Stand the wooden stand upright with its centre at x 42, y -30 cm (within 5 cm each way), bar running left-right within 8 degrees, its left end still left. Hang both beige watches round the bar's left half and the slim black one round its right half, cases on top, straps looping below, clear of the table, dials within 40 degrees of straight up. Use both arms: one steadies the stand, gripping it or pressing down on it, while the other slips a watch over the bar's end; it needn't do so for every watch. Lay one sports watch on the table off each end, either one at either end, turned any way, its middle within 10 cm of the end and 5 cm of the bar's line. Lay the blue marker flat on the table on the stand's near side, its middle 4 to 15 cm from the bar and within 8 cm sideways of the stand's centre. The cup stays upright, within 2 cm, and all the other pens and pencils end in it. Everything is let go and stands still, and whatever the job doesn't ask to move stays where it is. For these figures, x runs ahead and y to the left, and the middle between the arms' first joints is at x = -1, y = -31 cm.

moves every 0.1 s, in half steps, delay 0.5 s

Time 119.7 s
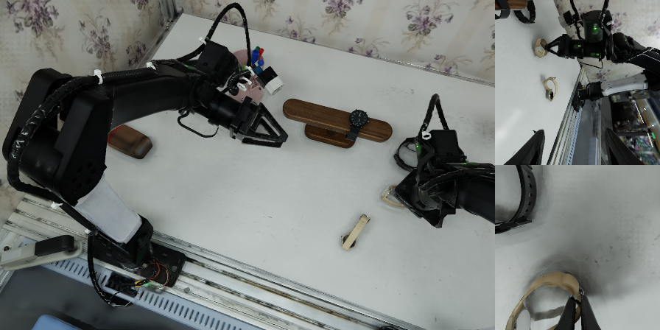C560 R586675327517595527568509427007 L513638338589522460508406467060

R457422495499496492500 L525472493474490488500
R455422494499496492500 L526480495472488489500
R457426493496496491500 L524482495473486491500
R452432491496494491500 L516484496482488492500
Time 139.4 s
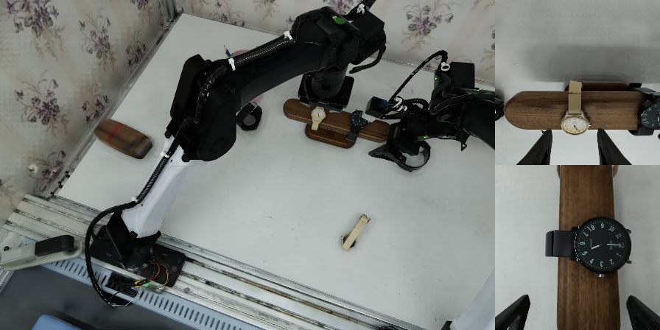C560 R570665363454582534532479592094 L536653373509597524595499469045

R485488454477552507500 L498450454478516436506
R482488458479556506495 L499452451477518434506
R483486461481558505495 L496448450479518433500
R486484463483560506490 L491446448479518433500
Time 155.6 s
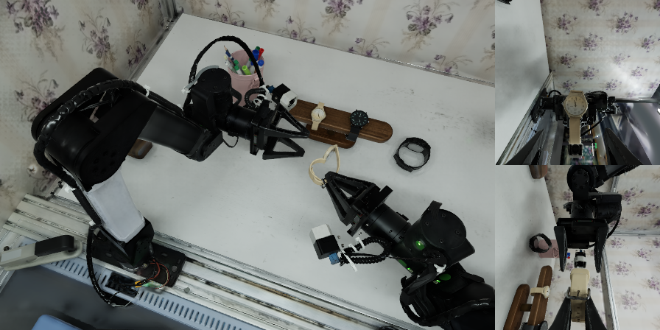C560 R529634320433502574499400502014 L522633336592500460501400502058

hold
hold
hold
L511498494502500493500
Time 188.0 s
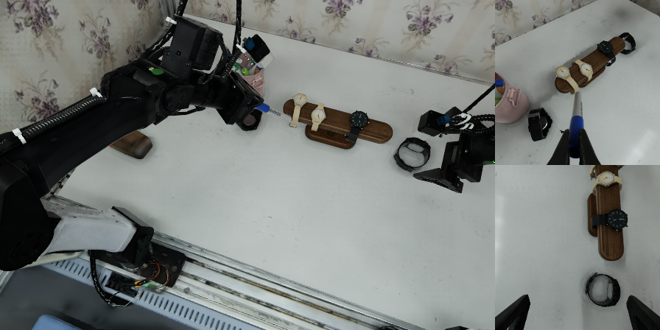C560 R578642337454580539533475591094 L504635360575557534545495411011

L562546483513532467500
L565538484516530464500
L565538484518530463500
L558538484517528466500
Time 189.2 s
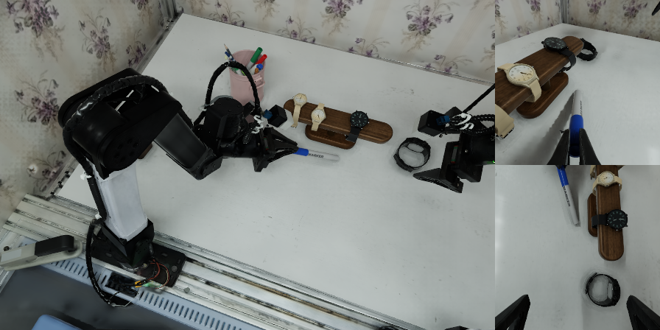C560 R578642337454580539533475591094 L523664353596526512513497401011

L486534492
L487532494
L487536494
L486540492495504504500
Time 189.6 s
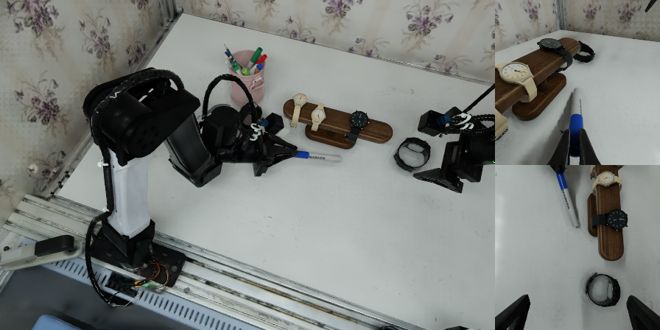C560 R578642337454580539533475591094 L523667352597522511511499401011

L488538492495502504500
L486538492495502504500
L487538494495502504500
L489534493495502504500
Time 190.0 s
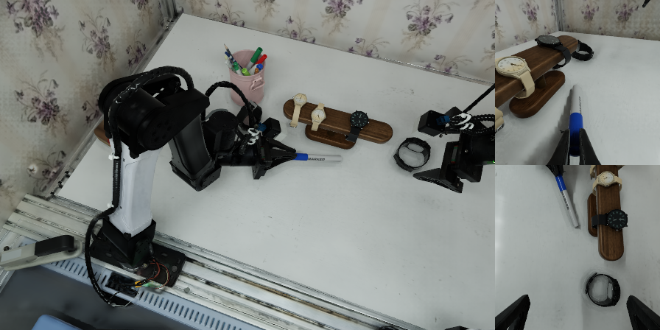C560 R578642337454580539533475591094 L522669352597520510511500401011

L489528493495502504500
L490526495495502504500
L490524495495502504500
L490524495495502504500
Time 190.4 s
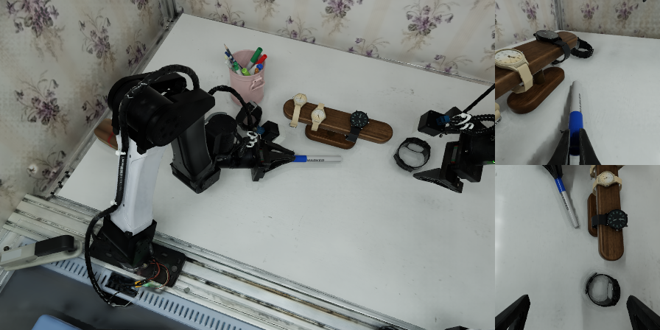C560 R578642337454580539533475591094 L522671352597520511511500401011

L490524495495504504500
L492522495495502504500
L495516493
L498508494
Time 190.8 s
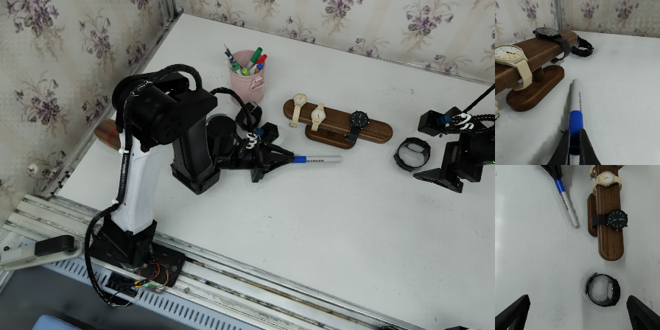C560 R578642337454580539533475591094 L522672352597520511511500401011

L500502496
hold
hold
hold
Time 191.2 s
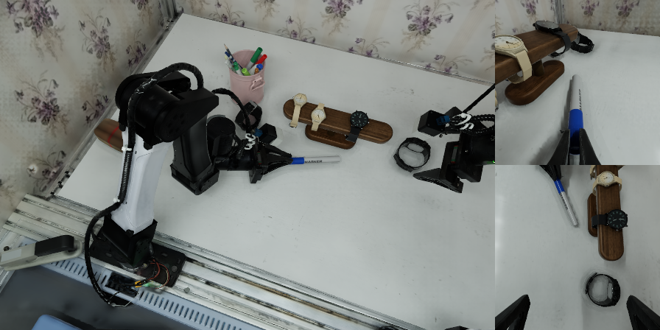C560 R578642337454580539533475591094 L520675352597522510511498401011

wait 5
L500498500500500500517
L498498501500500500517
L487482500500500500517
L478466498500500500507
L465444498
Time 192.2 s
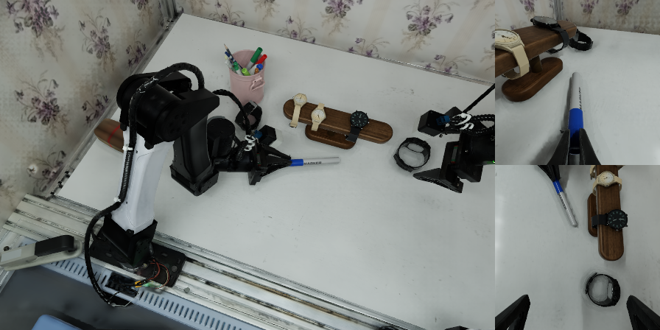C560 R578642337454580539533475591094 L520675351597522509510498401014

L458426501
L462438501
L469462497
L483490494493504505500
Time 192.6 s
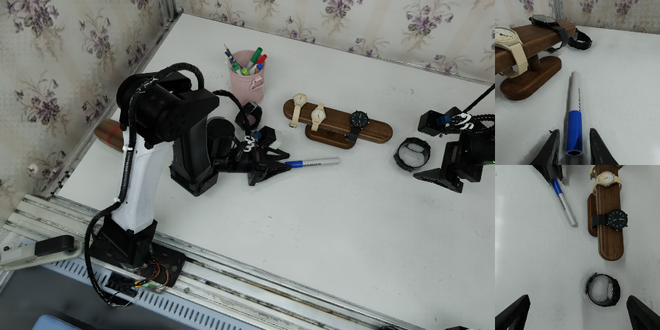C560 R578642337454580539533475591094 L518673350597523509510497401034

L489504493491502505500
L494504496495502504500
L495498498
L496494500
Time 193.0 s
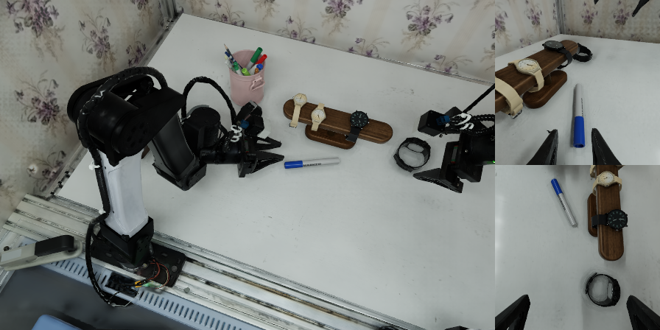C560 R578642337454580539533475591094 L513663351598519511511501401034

L496492501
L499492503
L499494503
hold
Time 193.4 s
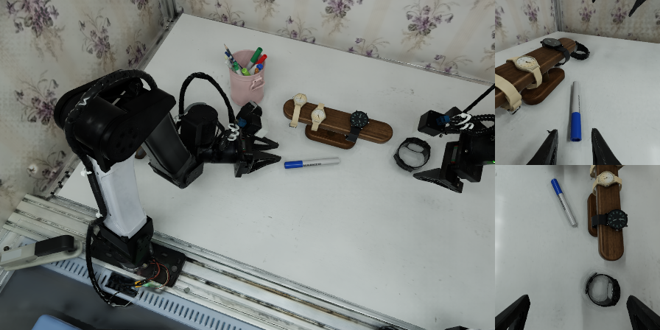C560 R578642337454580539533475591094 L512664350597522508509498400034

hold
hold
hold
hold
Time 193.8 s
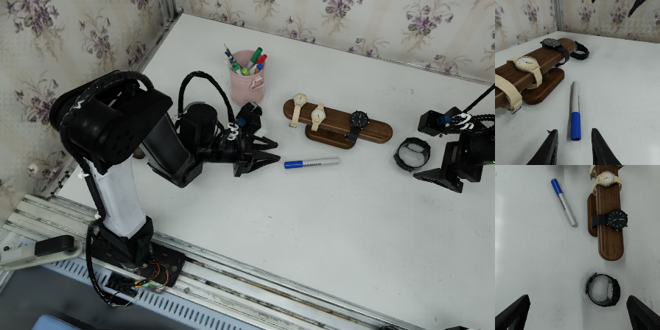C560 R578642337454580539533475591094 L512663350597522509509498400034

hold
hold
hold
hold
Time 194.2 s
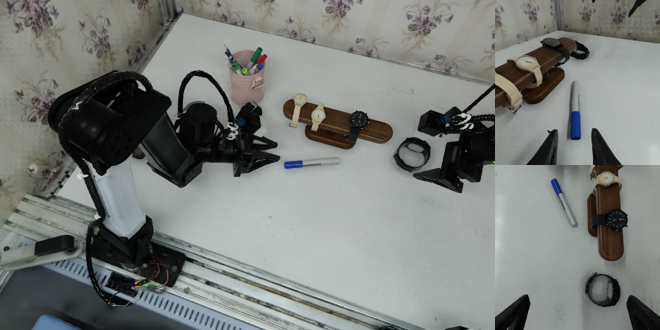C560 R578642337454580539533475591094 L512663350597522509509498400034

hold
hold
hold
hold
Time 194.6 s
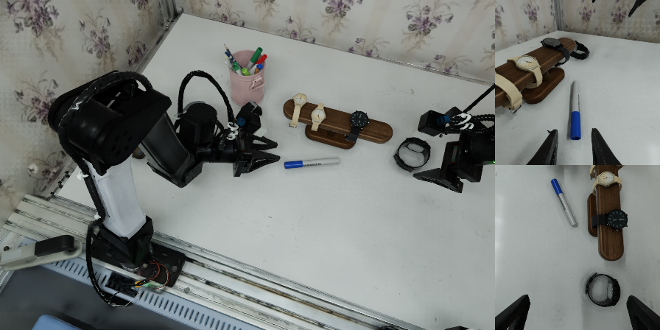C560 R578642337454580539533475591094 L512663350597522509509498400034

hold
hold
hold
hold
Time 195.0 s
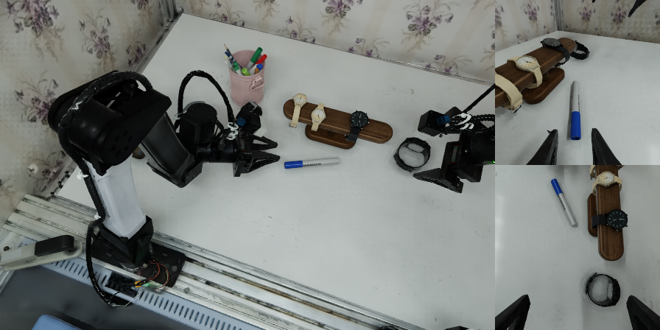C560 R578642337454580539533475591094 L512663350597522509509498400034

done
